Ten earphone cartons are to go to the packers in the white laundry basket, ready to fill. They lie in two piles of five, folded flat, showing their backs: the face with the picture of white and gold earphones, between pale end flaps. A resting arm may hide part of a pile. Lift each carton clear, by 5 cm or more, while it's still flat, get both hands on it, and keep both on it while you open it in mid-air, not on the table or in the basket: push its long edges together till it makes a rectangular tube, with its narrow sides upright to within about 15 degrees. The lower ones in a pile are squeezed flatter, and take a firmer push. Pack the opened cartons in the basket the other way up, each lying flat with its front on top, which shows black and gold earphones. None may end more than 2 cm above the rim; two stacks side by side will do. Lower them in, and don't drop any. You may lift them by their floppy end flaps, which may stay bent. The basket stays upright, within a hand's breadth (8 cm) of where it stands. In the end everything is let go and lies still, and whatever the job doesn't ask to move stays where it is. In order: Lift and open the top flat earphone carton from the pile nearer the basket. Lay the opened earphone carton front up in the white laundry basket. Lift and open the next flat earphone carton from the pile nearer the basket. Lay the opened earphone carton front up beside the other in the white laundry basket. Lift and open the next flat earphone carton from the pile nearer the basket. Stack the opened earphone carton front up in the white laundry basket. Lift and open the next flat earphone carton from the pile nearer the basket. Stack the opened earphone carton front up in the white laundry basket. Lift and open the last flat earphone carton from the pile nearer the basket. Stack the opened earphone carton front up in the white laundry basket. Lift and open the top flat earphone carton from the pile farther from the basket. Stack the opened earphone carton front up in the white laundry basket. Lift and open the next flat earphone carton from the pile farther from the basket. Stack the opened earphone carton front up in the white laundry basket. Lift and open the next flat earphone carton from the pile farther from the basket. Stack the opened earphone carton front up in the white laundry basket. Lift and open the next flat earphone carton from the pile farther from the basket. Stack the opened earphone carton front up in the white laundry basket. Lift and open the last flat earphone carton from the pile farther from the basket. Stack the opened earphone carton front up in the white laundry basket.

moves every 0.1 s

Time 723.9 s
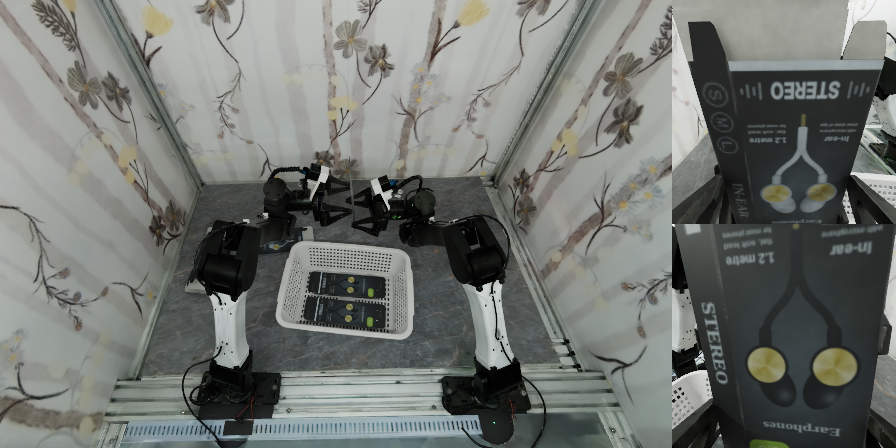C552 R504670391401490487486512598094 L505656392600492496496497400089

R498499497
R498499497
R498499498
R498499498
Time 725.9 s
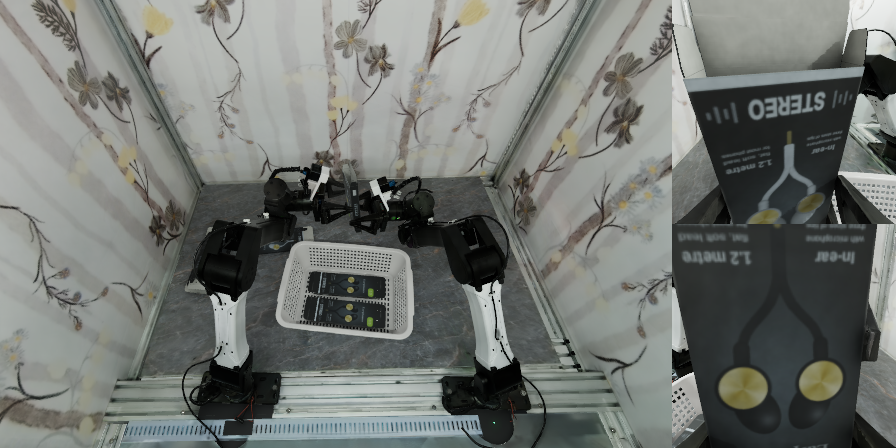C552 R503670390401490487486511598071 L505656392600492495495497400071

L500500500500500500523
L499500501500500500524
R498499498499501499490 L491500501500499500513
R498498497 L482501502
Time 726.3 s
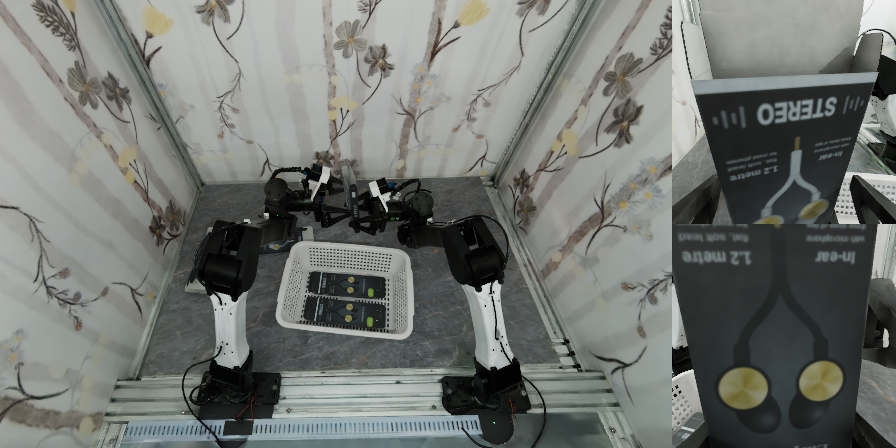C552 R502670390401490486486508599071 L506656392600492495495497400094

R498496494498504498490 L478503504499494501500
R497491492498506498490 L477507506497491502500
R496488490499508497490 L476510508497488505500
R495488490500510496490 L477507511499487506500
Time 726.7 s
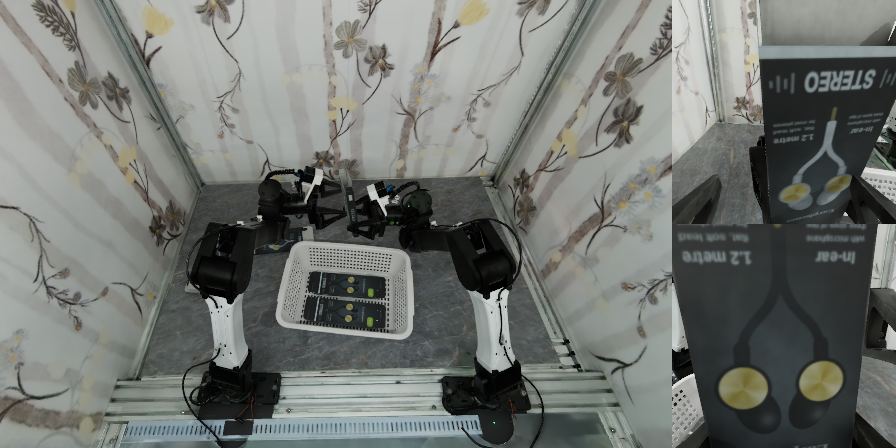C552 R501669386401493490489511599071 L500659393600494503503494400094

R496492489500511494490 L476509514499486508500
R498497489499512492490 L474515516498486510500
R500501489500512490490 L472522518497486512500
R501503489500512488490 L470525517496486513500
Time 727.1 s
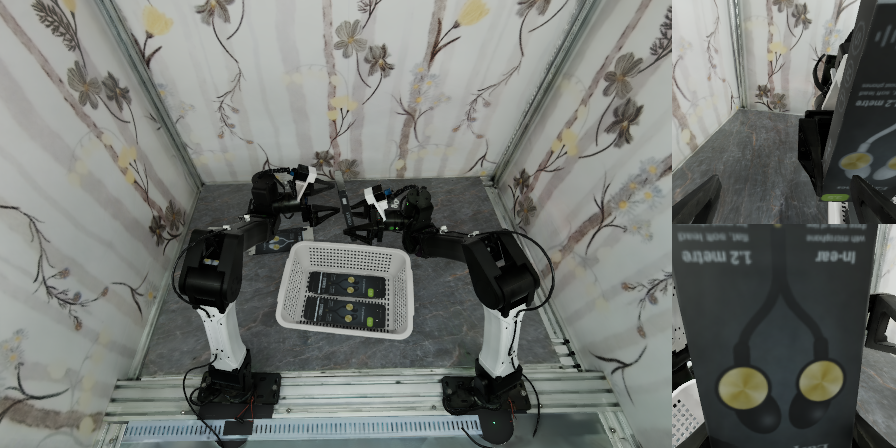C552 R500666380400500499499511599071 L494661398599503517517494402094

R503506488500511487490 L467526518496486514500
R504508486500510485490 L465523518497487515500
R506511485500509484490 L462521518498488516500
R507513485500508483490 L459519517498488517500
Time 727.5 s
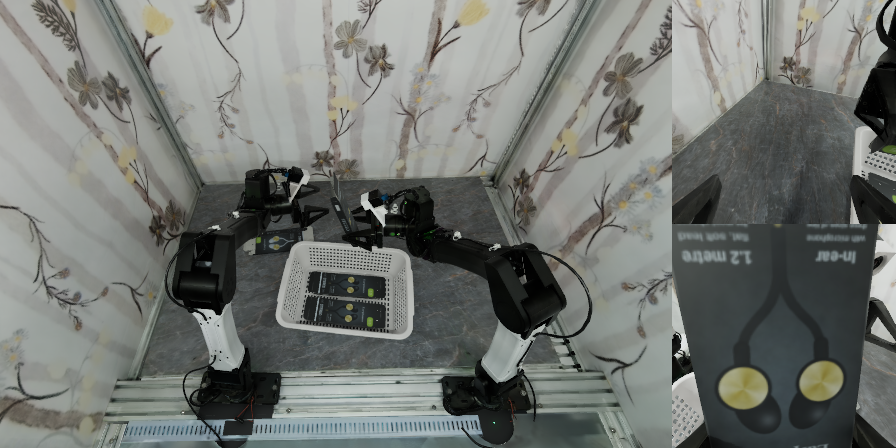C552 R500665375401512509510508599071 L484670405593519530532492406094

R506513490500506487490 L469512510499492513500
R507514490500505486490 L468513507497493514500
R508516488499505484490 L466515507496494514500
R507512489499504487490 L471510506497496512500
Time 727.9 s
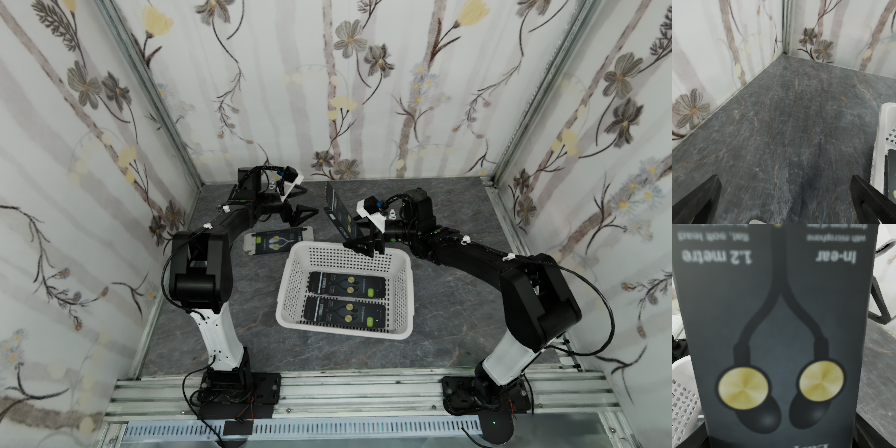C552 R501668371405526514516505599071 L475674408587534537541495409094

R508509487500503485490 L466516505495497513500
R509509487501503483490 L464524503492498514500
R510511486500502480490 L461531500490499517500
R510508486501501479490 L459536497488501518500
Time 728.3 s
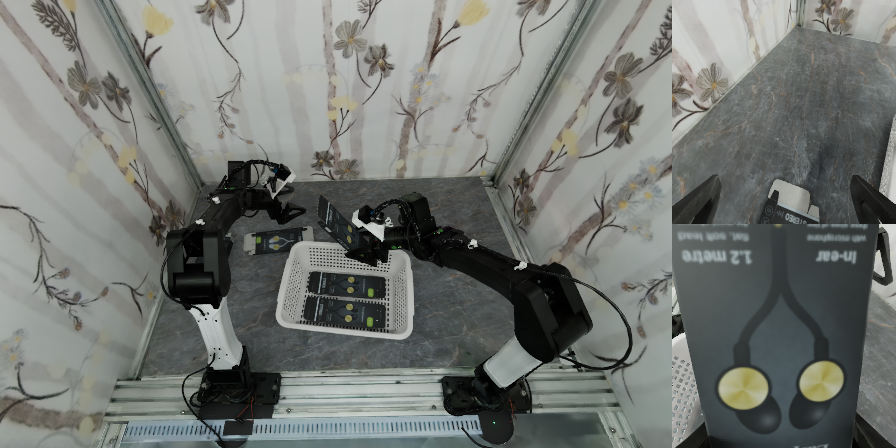C552 R503673366411543516519503598071 L465678411579548539545499410094

R511508488501501479490 L463538491486504520500
R512511488500500478490 L467538488486507521500
R512513488498500477490 L472538483486509522500
R512513489498499477490 L475538481486510522500
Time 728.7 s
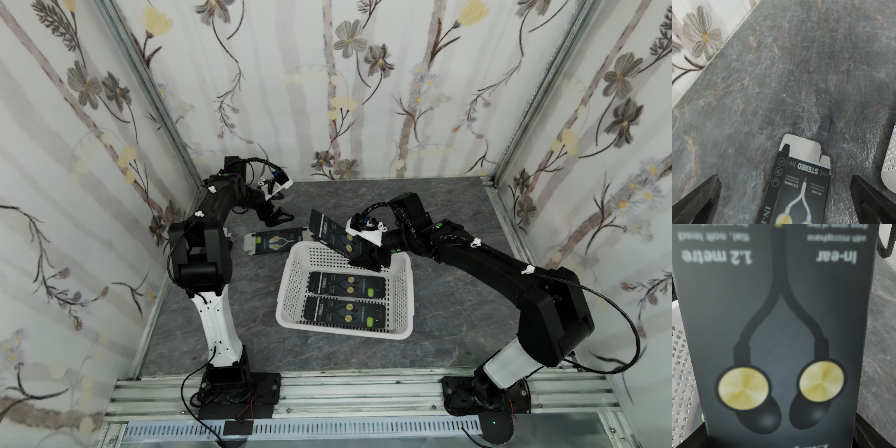C552 R505676362423561516519498598071 L456687411567568529540500408094

R512515490497499477490 L477538480487511523500
R512521491495499477490 L480537481488511523500
R512526493494499476490 L483536483489511523500
R512528494493499476490 L487535484490512523500
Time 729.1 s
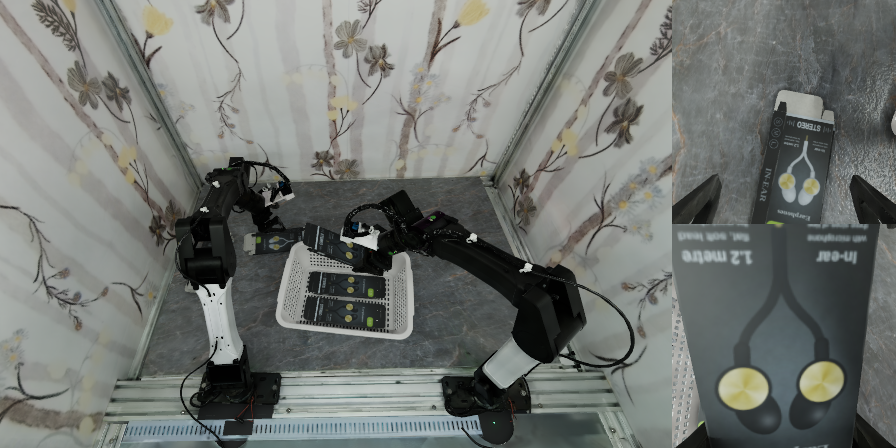C552 R508680360438577513516496599071 L450696408550585517530502405094

R512525495493499477490 L490533486491512522500
R511522495494499479490 L490532488492511522500
R510520496494499481490 L490530490493509521500
R510519497494499482490 L490528492493508519500
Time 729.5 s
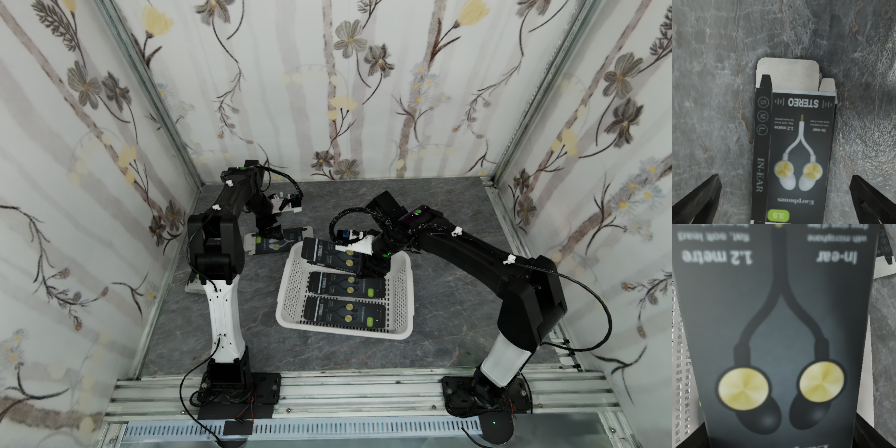C552 R510686358455589509514497599071 L449705406531595508518503402094

R508518498494499484490 L491525493494507517500
R508517499494500485490 L492523494495506516500
R507515498494500487490 L493521494495505514500
R506513499495500489490 L494520494495504512500
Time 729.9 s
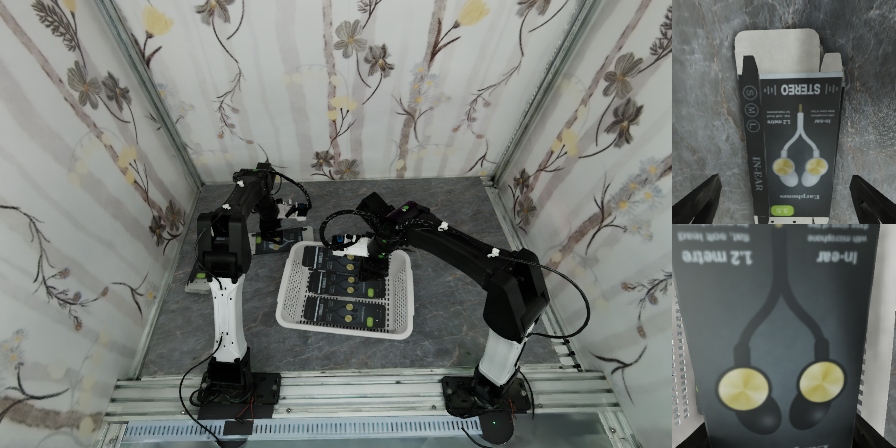C552 R512690358468594506512498599071 L448710405514599505510504401094

R505510499496500492490 L494517495495502508500
R504509500496500493490 L494516495495501507500
R503509500496500493490 L495515495496501507500
R501508501497500494490 L497513496496501505500
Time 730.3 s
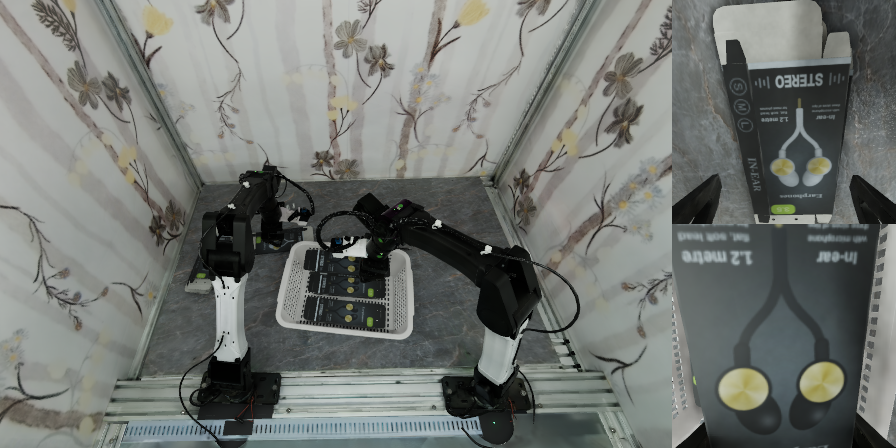C552 R513692358474597504512499599071 L447712405505600504507503400094

R501509501497500494490 L499514495496502505500
R502509501497500494490 L498516496496502506500
R501508502497500495490 L498514496496501504500
R501506501497500497490 L498512496496500502500
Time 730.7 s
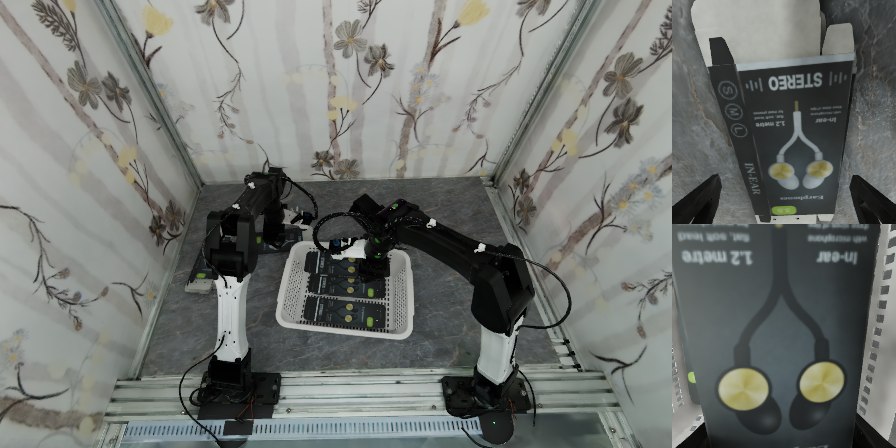C552 R513693359479598504511499599071 L447714405499600503504503400094

R500505500497500498490 L498510496497499500500
R500504499 L498509497497499499500
R499503500 L499509496497499499500
R499504500 L499509496496499498500
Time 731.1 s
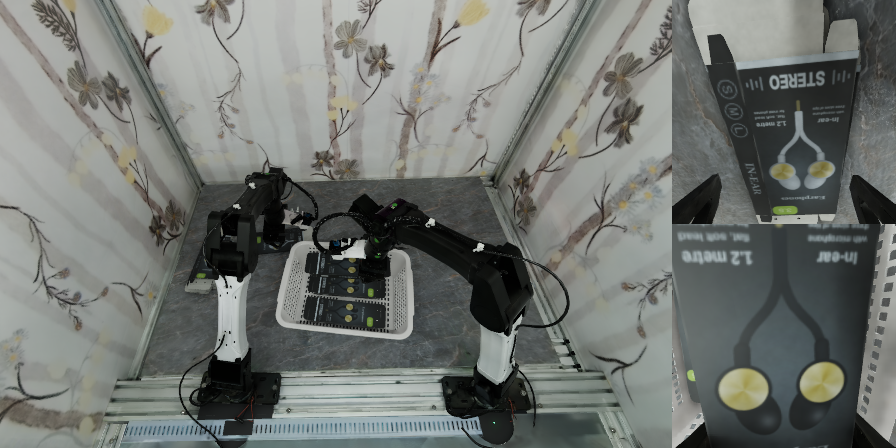C552 R514694359480598503511499599071 L446714405498600503504503400094

R499503500 L499508496496499498500
R499503499 L500507496497499498500
L502502497
L501498497
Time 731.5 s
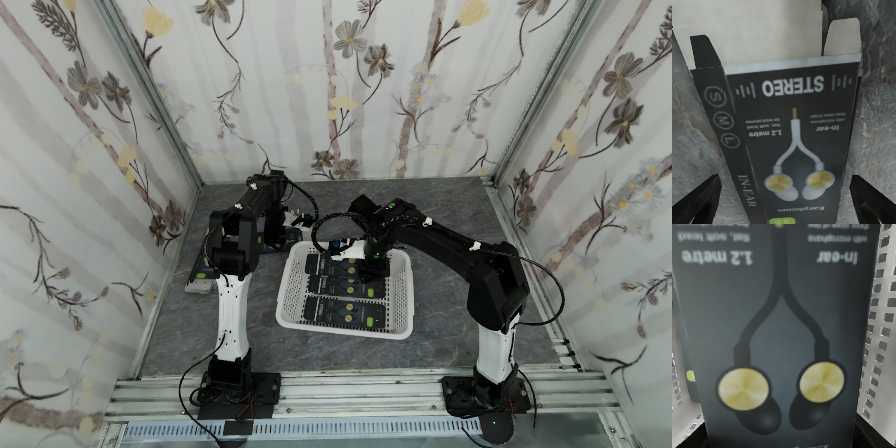C552 R514695359481598502511500599071 L447717404499600501504501400094

L501498498
L500498498
L499498498
L499498499
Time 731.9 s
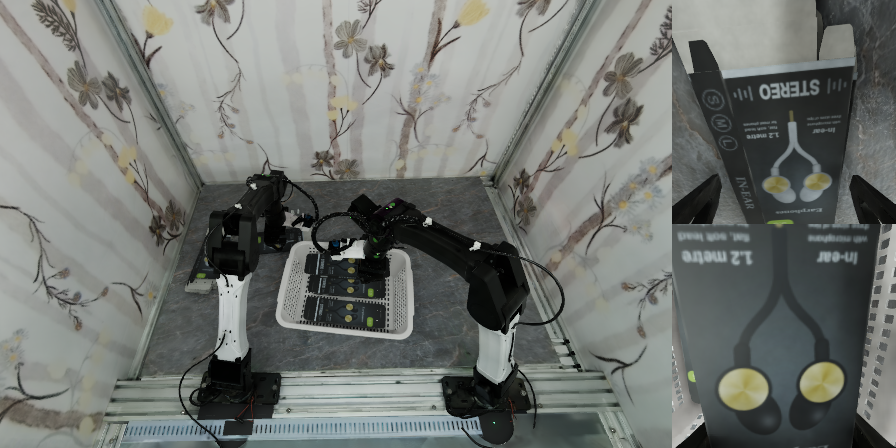C552 R513694359481598502511501599071 L447717404500600500504500400094

L499498499
hold
hold
hold
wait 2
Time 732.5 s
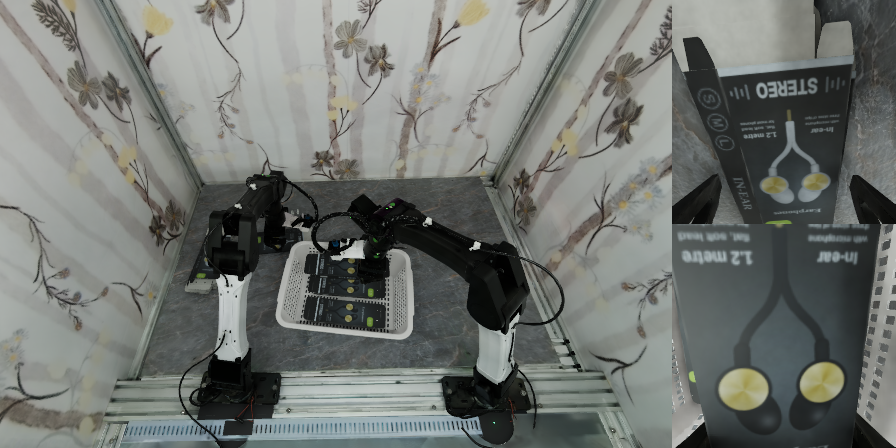C552 R513694359480598501511501599071 L447717404500600499504499400094

L500498501
L500497501
L500497501
R500514500 L499499503501495500500
R500525500 L499500505501491500500
R501527499 L499500505501491500500
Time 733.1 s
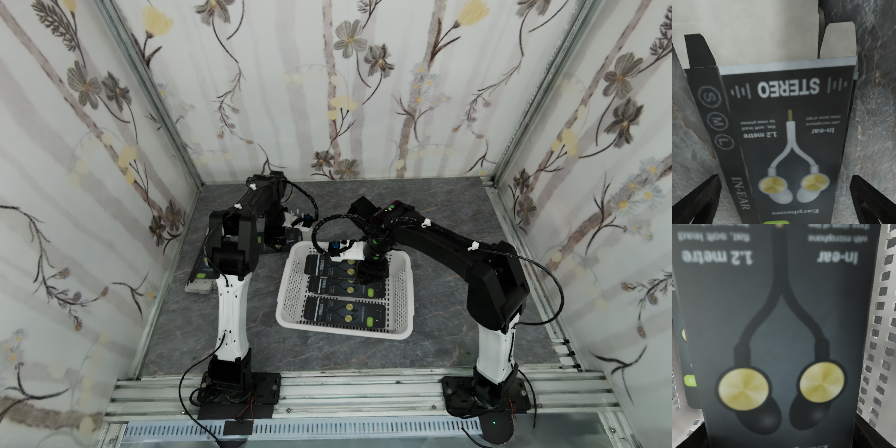C552 R513698359480598501511501599071 L447717404500600499508499400094

R501529499 L500500505501493500500
R499525501 L500500505501495501500
R499524502 L500500505501497501500
R500523501 L500500505
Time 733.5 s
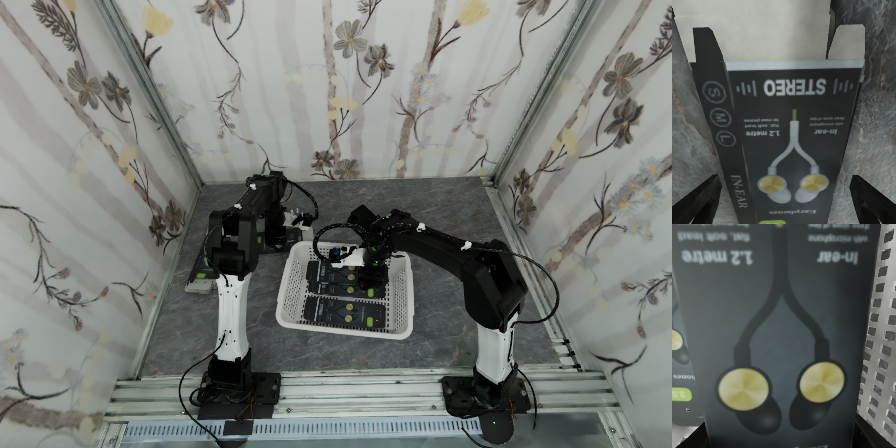C552 R514704358481598501511501599071 L447717404500600499512499401094

R500518501 L500501505
R500515500 L500502504
R500514500 L500504502
R501515498 L499506501
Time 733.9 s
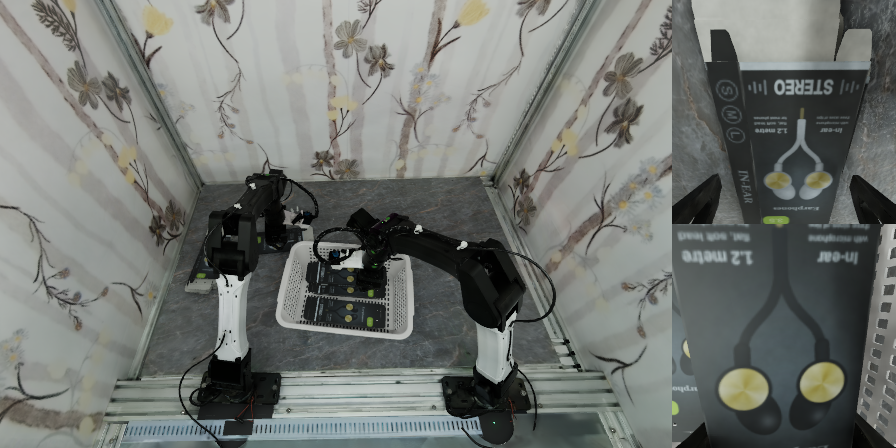C552 R513708359480598502511500599071 L447716405500600501513501401094

R502515498 L499506501
R502515497 L499509501
R502515498 L500511501
R502512497 L500511501
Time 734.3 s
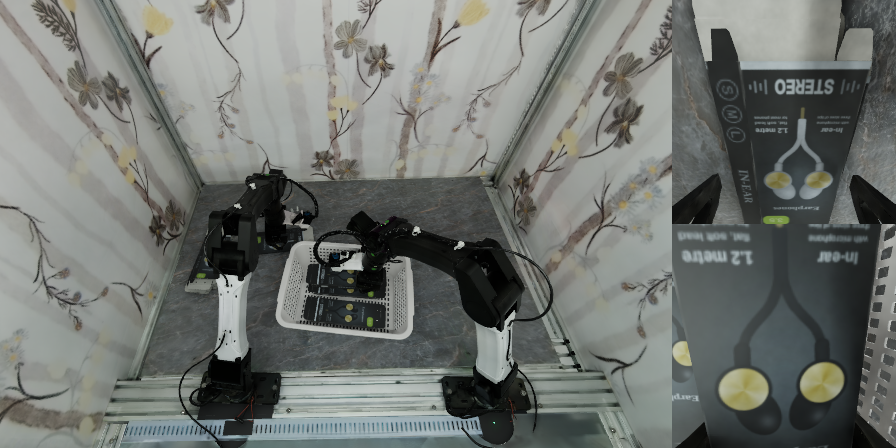C552 R513710359480598502511500599071 L447716405500600501513501401094

R502510498 L500511501
R502507497 L499511500
R503507497 L499511500
R503507497 L499510499
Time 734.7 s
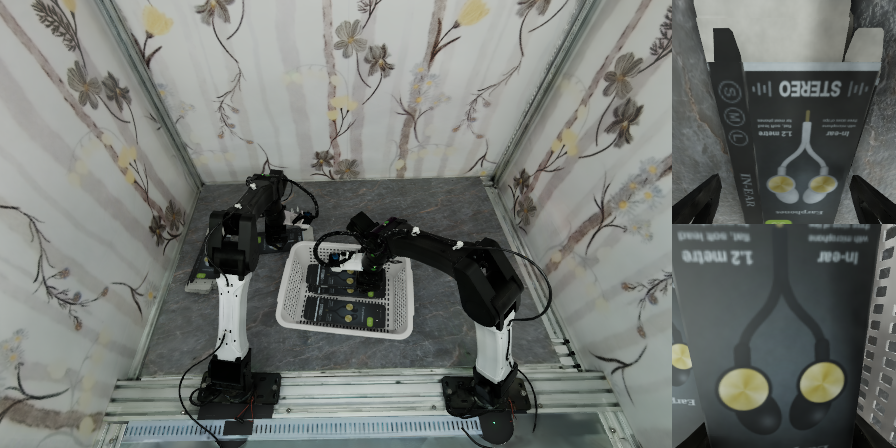C552 R513711359480598502511500599071 L447718405499600501513501401094

R503507497 L500508498
R502505497 L499505497
R501503498 L499502498
hold
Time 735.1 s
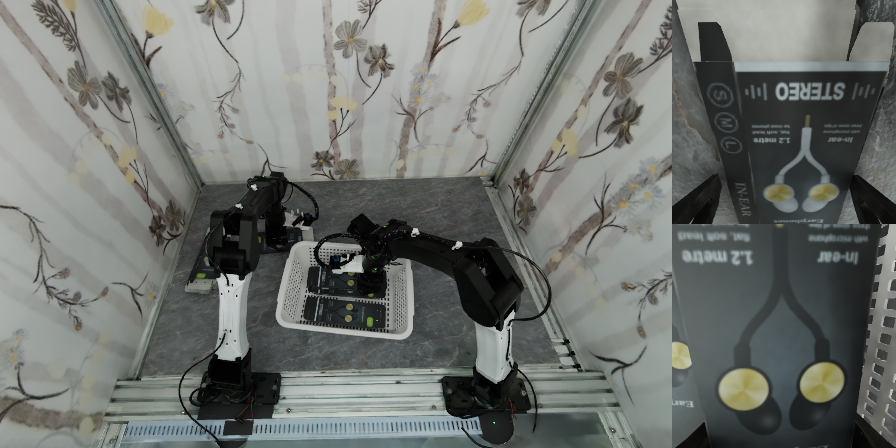C552 R514712359480598501511501599071 L446719405499600501513501401094

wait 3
L500500499
L500500499
L500501499
hold
hold
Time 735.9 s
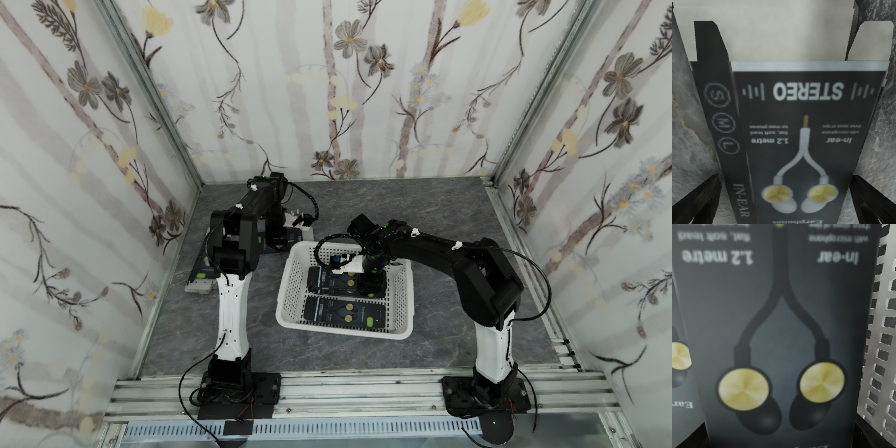C552 R513713359480598501511501599071 L446719405499600500513500401094

hold
hold
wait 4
R500500500500501500514 L500499501500500499493
R500500500500500500510 L500499501500500499493
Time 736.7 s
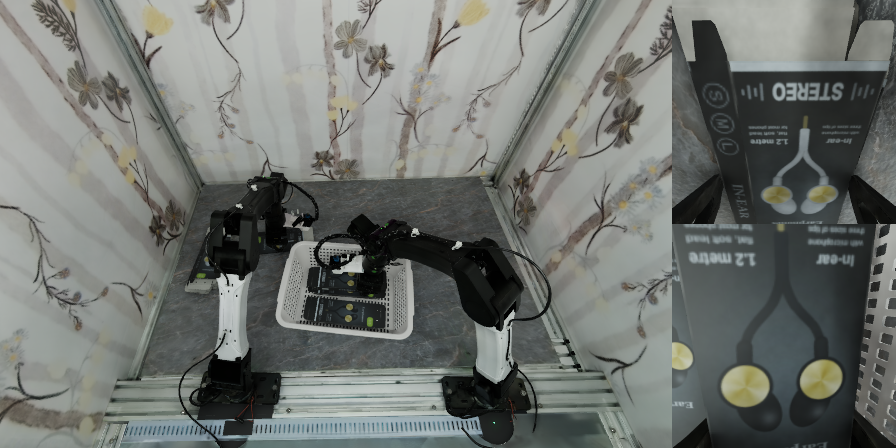C552 R514713359480598501511501599077 L446720405499600500513500401090

R500500500500500500506
hold
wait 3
R500490500
R500481500
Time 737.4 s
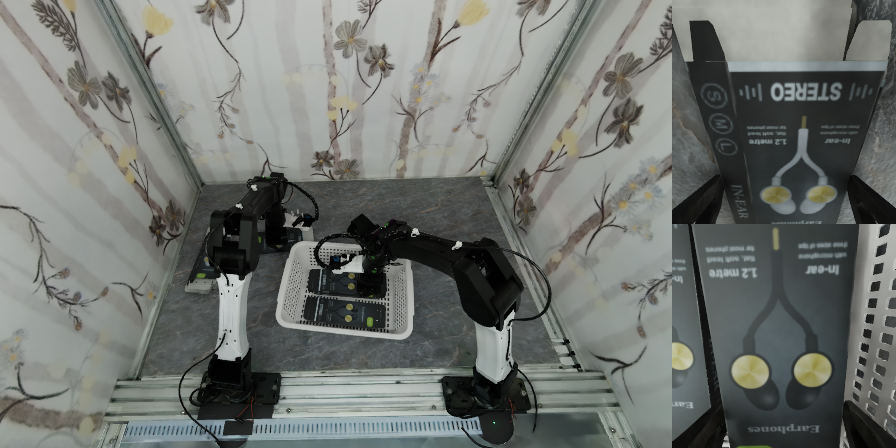C552 R514712358481598501511501599080 L446720405499600500513500401089

R500464501503501502500 L501490501
R498449503506501505500 L501482501500500498500
R497439505509502510500 L502479500500499493500
R497433506512502513500 L502480499499498489500
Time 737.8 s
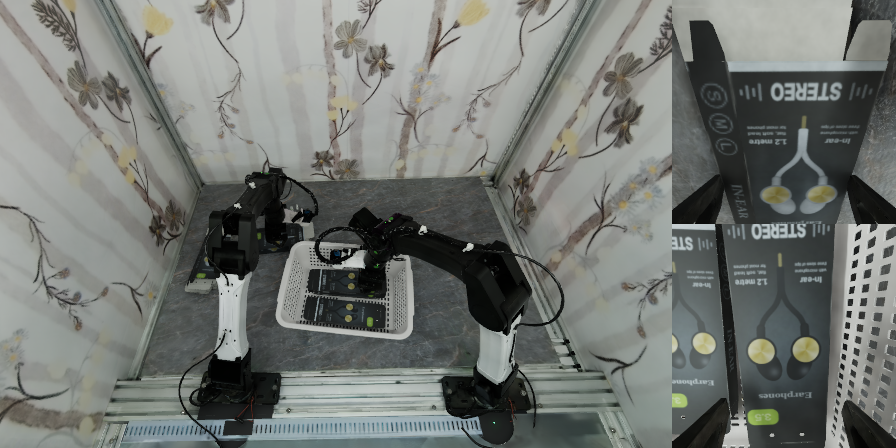C552 R514703358477597504512498599080 L447716406503600501513501401089

R497438506512502513500 L502482497498498488500
R496440509512503516515 L508473501500497483500
R496441512513504518515 L515466504503496478500
R495443518514505522509 L523460507505495475500
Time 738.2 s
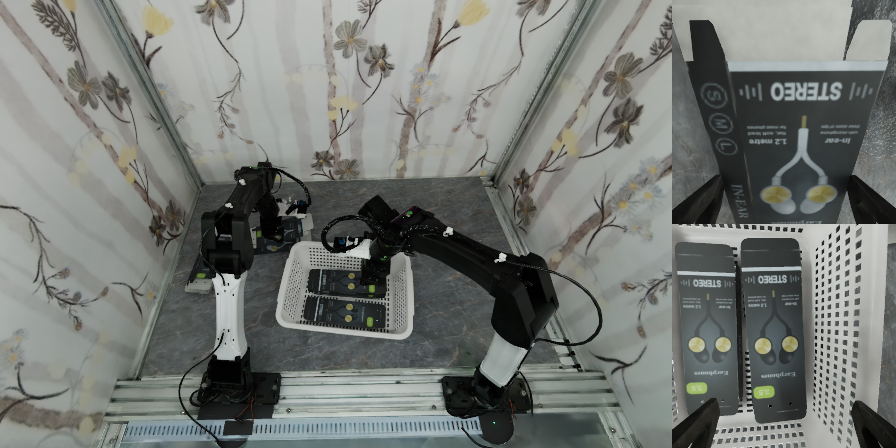C552 R513688359464592514514490598094 L448710408519598502517499402089

R494446521514505524500 L528455508508494474500
R493458523512504525500 L533448510511493474500
R492466525511503525500 L536442512514492474500
R492474520509502520500 L528451510512493479500
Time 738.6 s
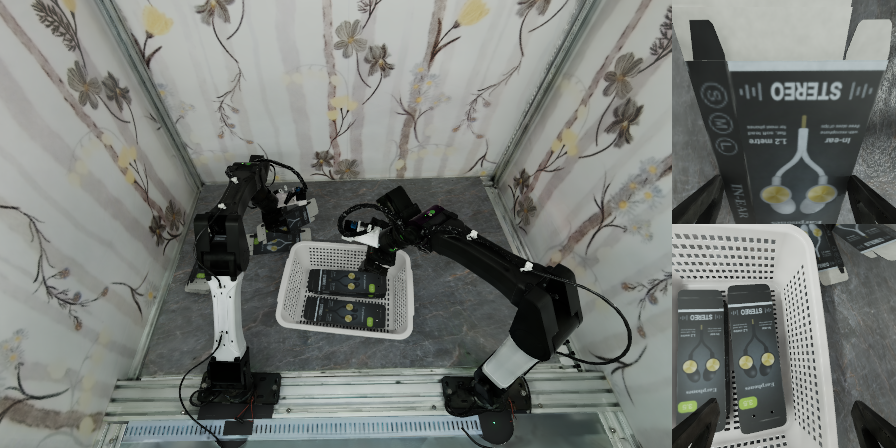C552 R513679364448582523522486597094 L455700410540591511523502403089

R491475522509501521500 L529454509511494479500
R489473524510501523500 L531457509511493478500
R492475521509501520500 L526465506509494482500
R491476523509500522500 L529458506511495480500
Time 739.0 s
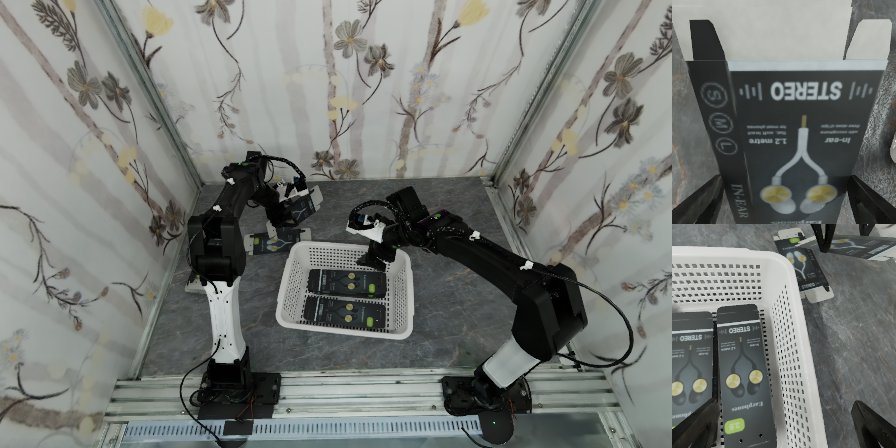C552 R511679369437573526525488596094 L461693412553582519530503404089

R490476525509499525500 L532451508513495478500
R492478522508499521500 L529456506511496481500
R492480524507499522500 L533453505512497479500
R489482526506497524500 L537451504513498477500
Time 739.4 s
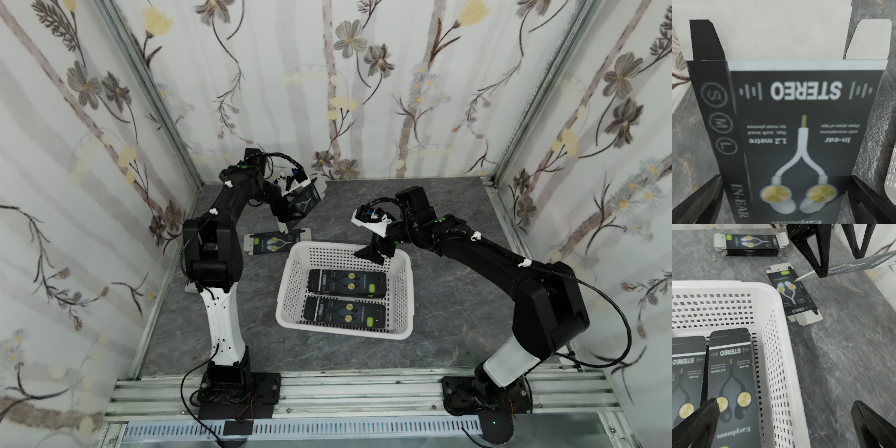C552 R510677374424559528527490596094 L468685413565571528535504406089

R491488522505498520500 L532458501510499480500
R494493523503497521500 L534453500511500478500
R493490523503496523500 L537448500513501475500
R494487520504496519500 L529457497511501480500
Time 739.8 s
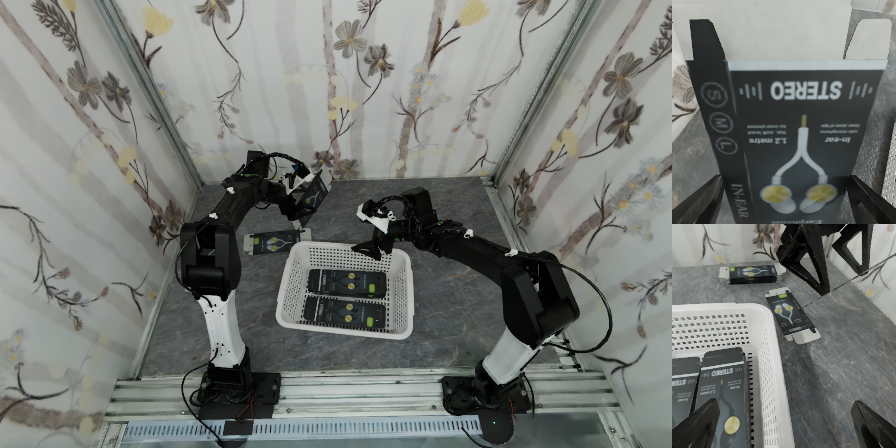C552 R509679380415545526527497596094 L476678412576556532537502407089

R495487521504495520500 L531453496511502479500
R495485520503494522500 L532450495512503477500
R497484522502492524500 L534450490511504476500
R499486522501492524500 L535449488512506475500
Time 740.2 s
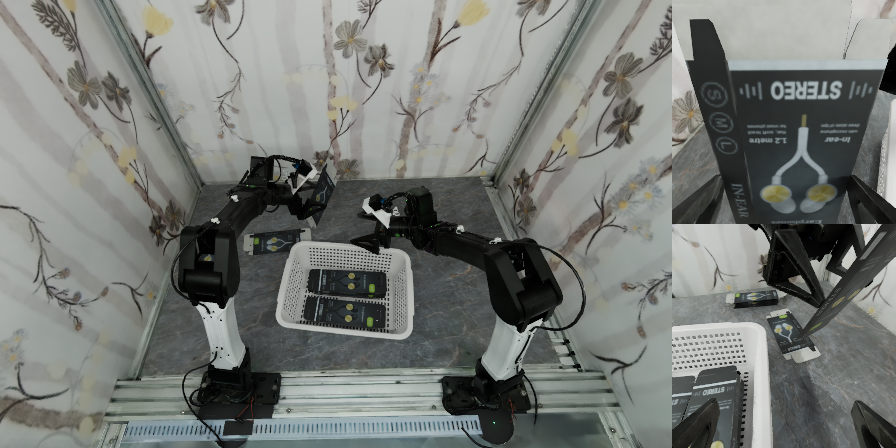C552 R508681386407529521523505597094 L484673411586539533537498407089

R500480518502491523500 L532448487512507476500
R499474515504490523500 L529449486512507476500
R501469513505490521500 L526451484511508478500
R502467514506490519500 L525452482511509479500
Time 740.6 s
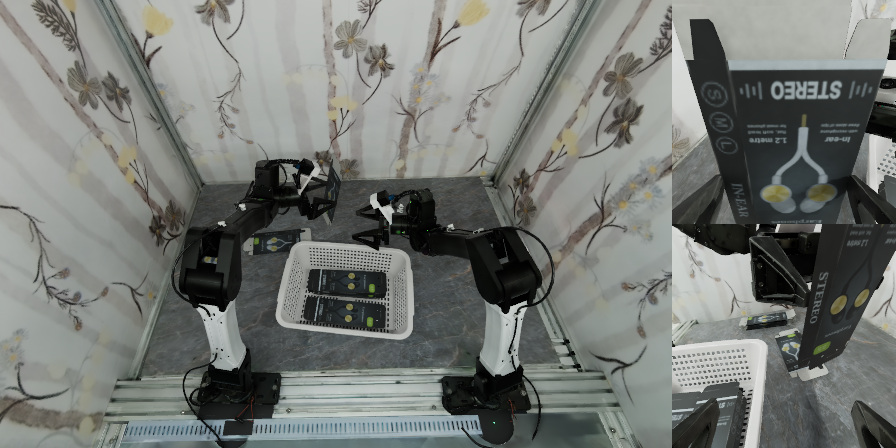C552 R508681390401511512513514598094 L492667408593520530531494405089

R503465513507491517500 L523455480511510480500
R504465512508492515500 L521460478510510482500
R505469509507493512500 L517468478509510484500
R506472508507494510500 L515475480507510486500
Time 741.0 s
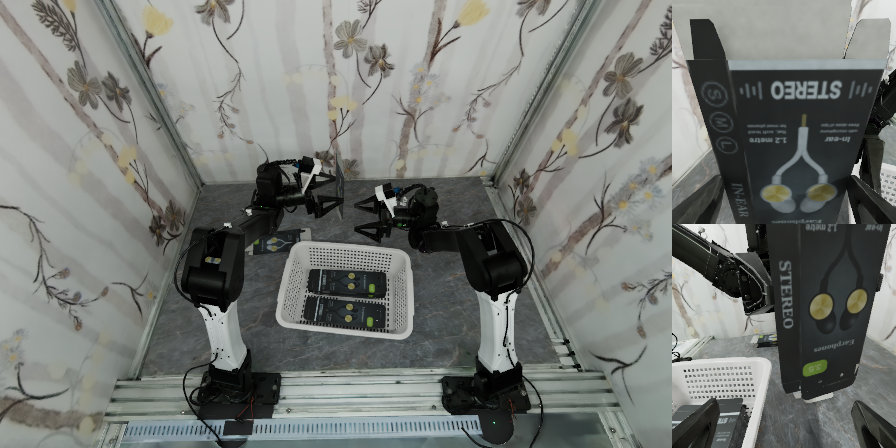C552 R508676393400498503503514599094 L497658404598503522522496403089

R506476507507496508500 L512483482505510488500
R506479507507497507500 L510488483504510490500
R506483508506498506500 L509491483503509492500
R506485509506498505500 L507492483503509494500
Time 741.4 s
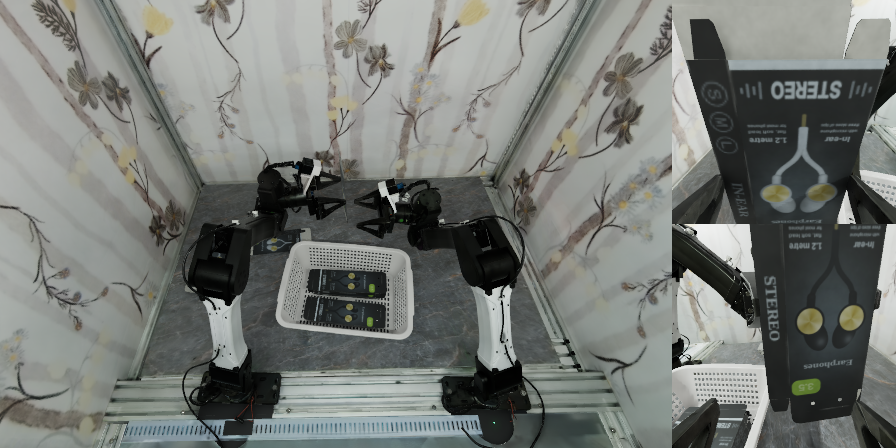C552 R509672393400493497496511599094 L500656401599495512512495401089

R506487509506499504500 L506494484503508496500
R507488509506500504500 L505496485503508497500
R506490509506500503500 L504498487503507498500
R507492510506500503500 L503499488503507498500
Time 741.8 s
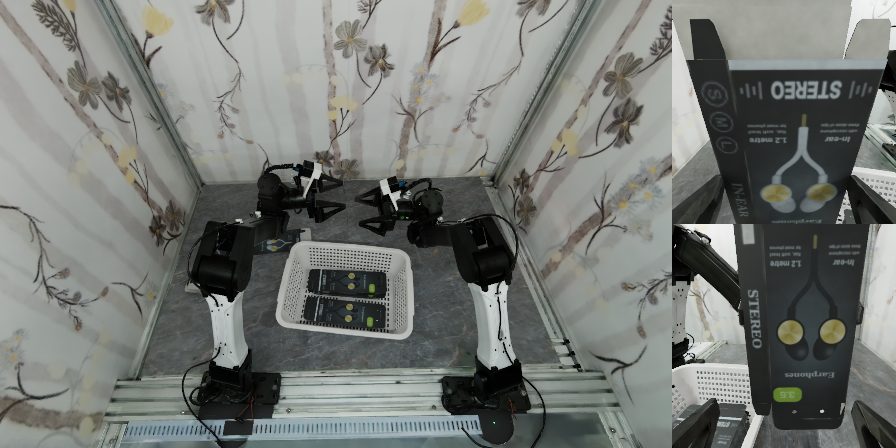C552 R510671394401491493493509599094 L500658397600494504503495400089

R506493509505501502500 L503496491503505498500
R505494508505502502500 L503494494503503498500
R504493507504502502500 L503491496503501498500
R503493507504503502500 L503489497504500498500
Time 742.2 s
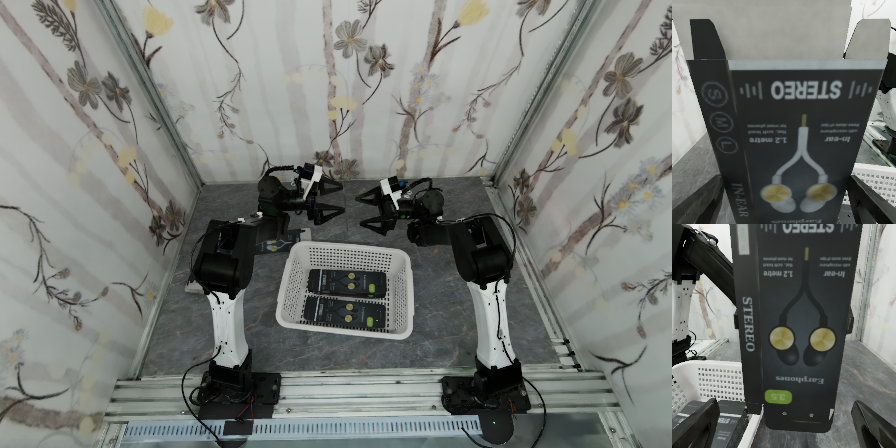C552 R510672394401491492491507599094 L500659396600494499499494400089

R503493507503503502500 L502490498504499498500
R503493508503503502500 L502490499504499498500
R503493508503503502500 L502490499503499498500
R502495506502503502500 L502491499503499498500
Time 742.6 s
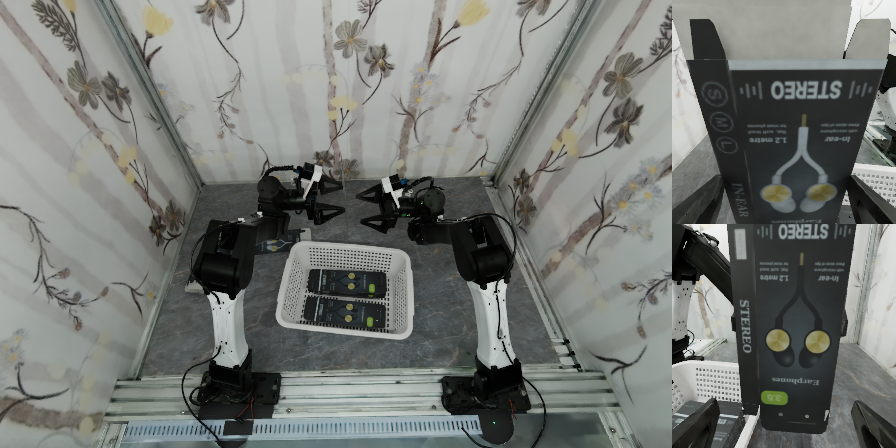C552 R511670395401491492492504600094 L501658395600494499499496400089

R501498504 L502493500
R500500503 L501495501
R500501502 L500497501
L499498501
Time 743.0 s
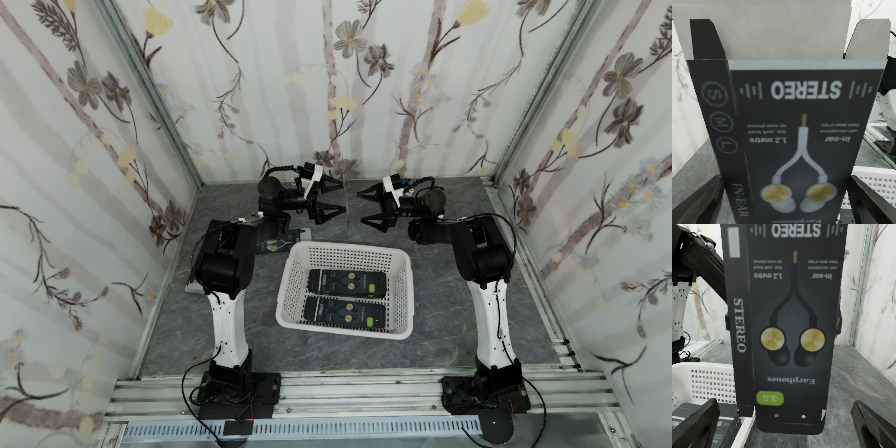C552 R511670396401490494493503600094 L501657395600493499499498400089

hold
hold
hold
hold
R496501497498498500500 L502499497
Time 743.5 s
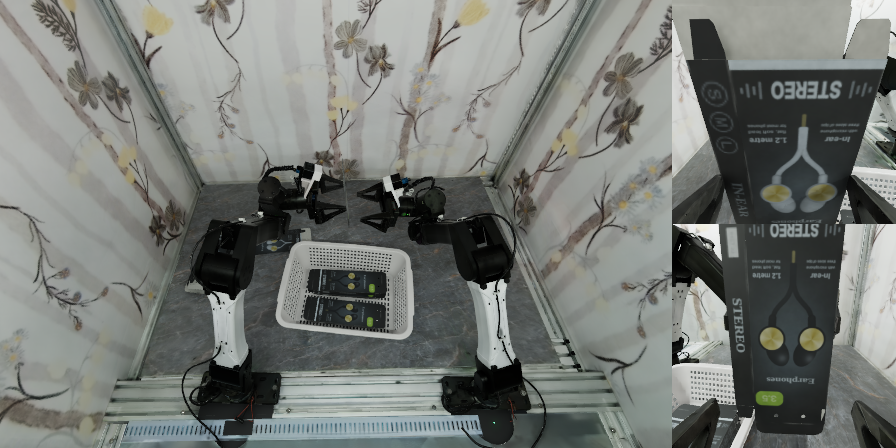C552 R511670396401490494494504600094 L501657396600492500500498400089

R493501494497497500500 L505499496500501500500
R491501493497497499500 L506499495
R493500494498497499500 L505499495
R491499493498497499500 L505499495500502500500
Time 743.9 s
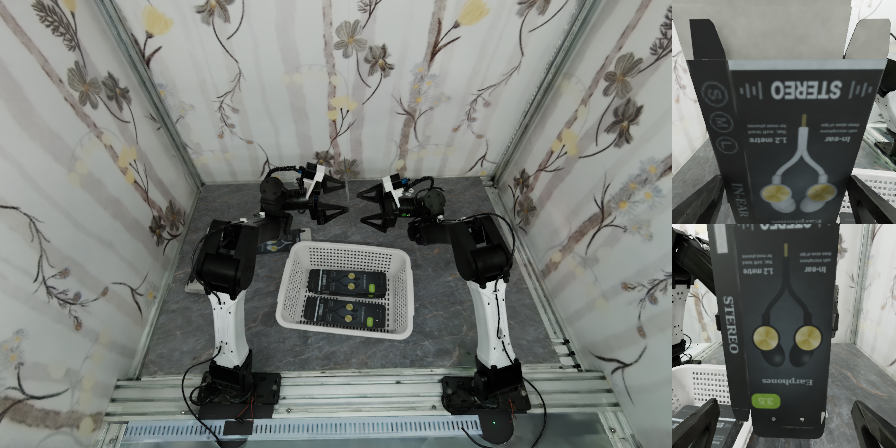C552 R511670396401490494493507600094 L502657395600492499499498400089

R488499491497496499500 L504499495
R487499490496496499500 L505499495
R488498491496496499500 L505500495500502500500
R491498492497497500500 L504499496
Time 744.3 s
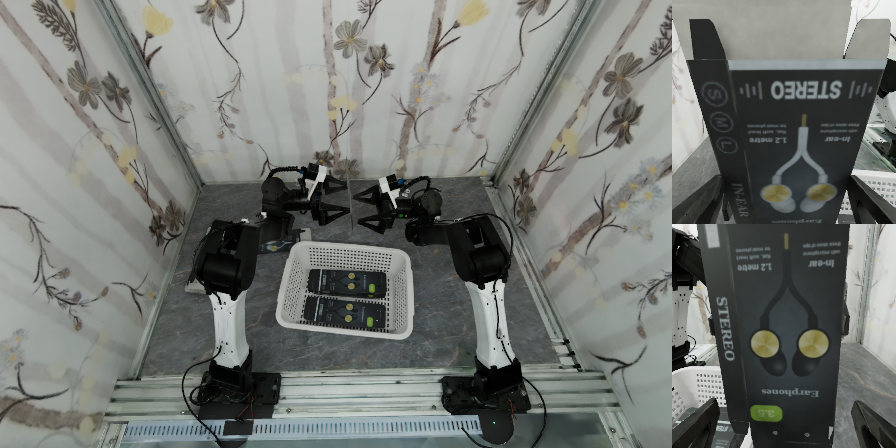C552 R509670395401490492491509599094 L504657394600492498497498400089

R493498493498497500500 L503499496
R494498494 L502500497
R494499495 L501500497
R494499495 L501500498
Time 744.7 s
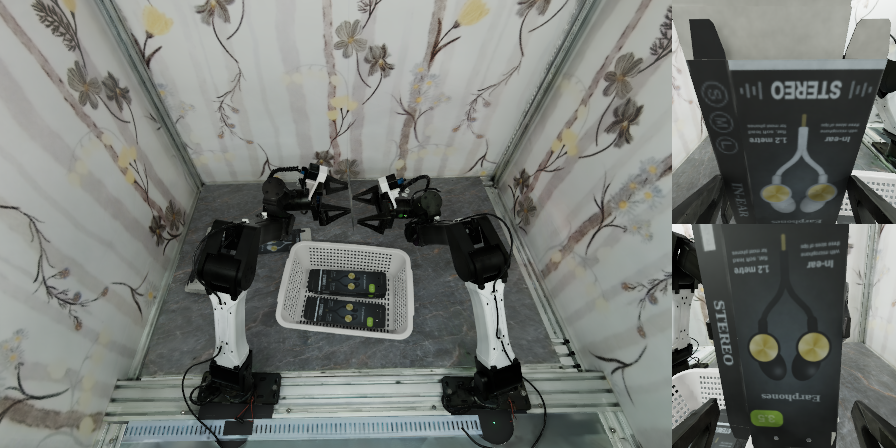C552 R509670395401489492491511599094 L504657394600492497497498400089

R494499496 L501500498
R494499496 L501500498
R495499496
R497499498
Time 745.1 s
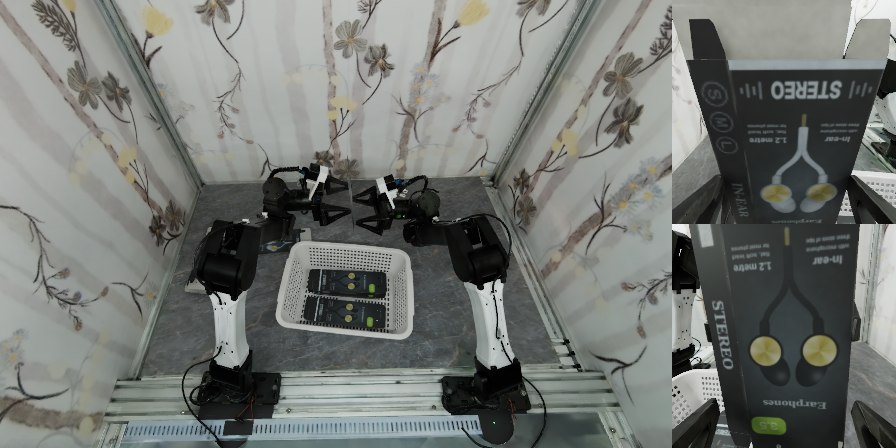C552 R507670394401489490489511599094 L504656393600492497497498400089

hold
hold
hold
hold
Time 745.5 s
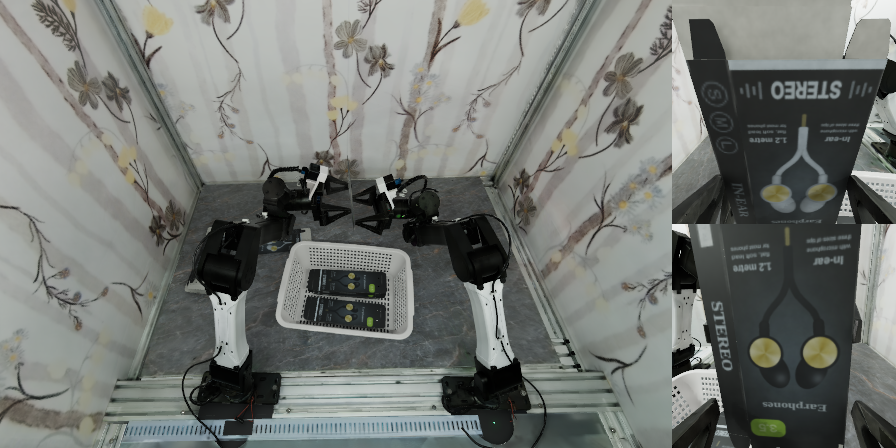C552 R507670394401489490489511599094 L504656393600492497497498400089

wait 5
R497501497
R495501495500499499500
R494501495
R493500493500498500500
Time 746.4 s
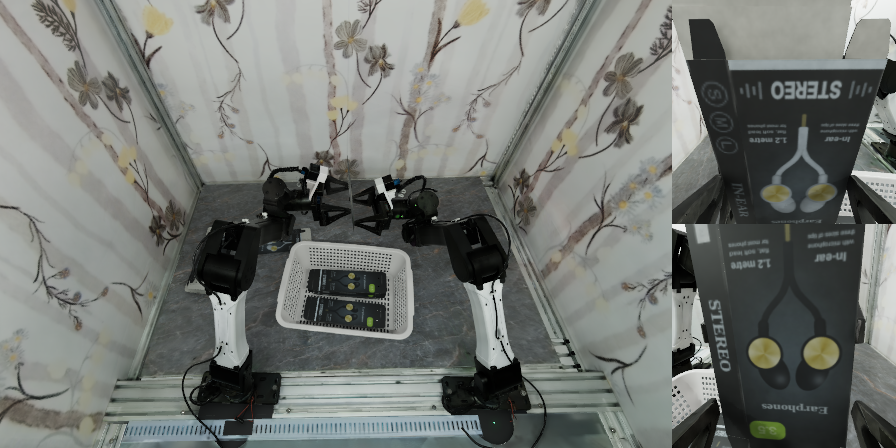C552 R506670393401490489488511599094 L504656393600492497497498400089

R492499492 L501500499
R494499494 L501500499
R495499494500498500500 L502500498500501500500
R495499494 L503500498
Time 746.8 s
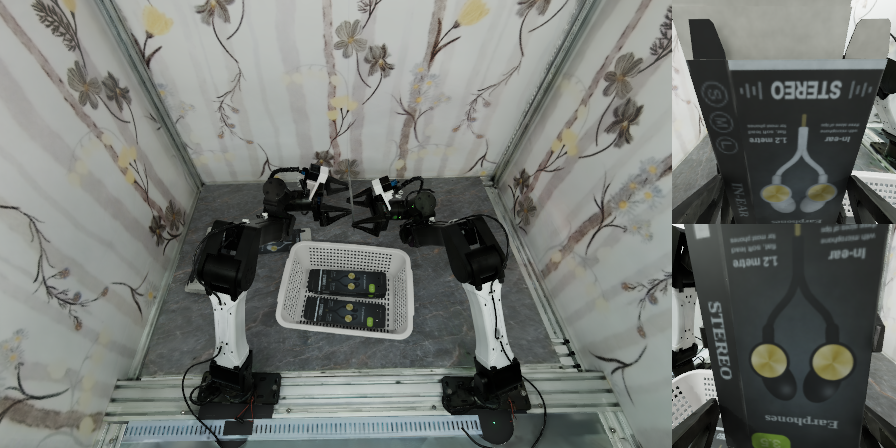C552 R504670392401490488487510599094 L505656393600492497496497400089

R496499495498499499500 L503500498
R497500496496499499500 L502500499
R498500497496499499500
R499499497497499500500
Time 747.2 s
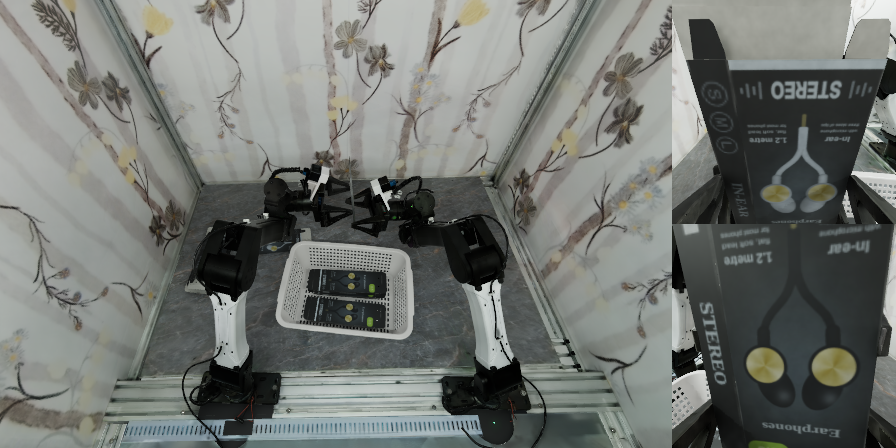C552 R504670391401490487486512598094 L505657392600492496496497400089

R499499497
R499499497
R499500498
R499500498
